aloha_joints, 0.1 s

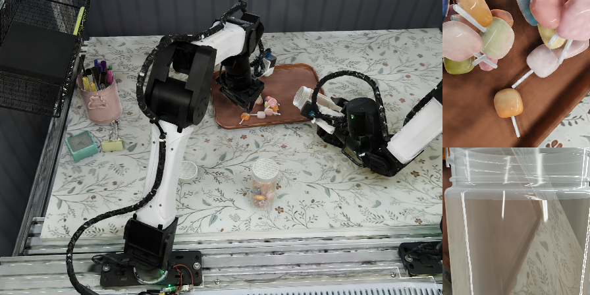R joints 37 101 26 55 23 -50, 363 -108 75, 93 21 -31, 38 -47 80, 53. L joints -26 121 100 -58 5 20, 399 95 66, 13 -14 -98, -73 -68 0, 34. Camera -399 182 861, 64 -3 -77, -4 -100 0
[-0.453, 2.120, 1.740, -1.014, 0.095, 0.353, 0.37, 0.652, 1.759, 0.454, 0.957, 0.408, -0.864, 0.58]

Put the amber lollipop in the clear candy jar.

[-0.455, 2.168, 1.760, -0.983, 0.093, 0.351, 0.37, 0.651, 1.757, 0.458, 0.952, 0.405, -0.866, 0.14]
